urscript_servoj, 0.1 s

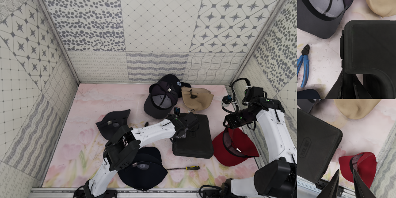R joints -12 81 81 -74 -12 -32, 290 -333 203, 28 15 -95, 36 -93 -4, 33. L joints -59 124 102 -48 -23 -49, 313 -87 87, 49 -8 -87, -11 -99 3, 17. Camera -109 69 884, 63 -1 -78, 0 -100 1
servoj([-0.2054, 1.4214, 1.4061, -1.2977, -0.2010, -0.5550]) # right
rq_move(164) # right
servoj([-1.0232, 2.1647, 1.7877, -0.8352, -0.3985, -0.8493]) # left
rq_move(207) # left

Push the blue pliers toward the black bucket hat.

servoj([-0.2095, 1.3859, 1.4056, -1.2551, -0.1985, -0.5420]) # right
rq_move(167) # right
servoj([-1.0472, 2.2324, 1.7539, -0.7408, -0.4963, -0.8806]) # left
rq_move(249) # left
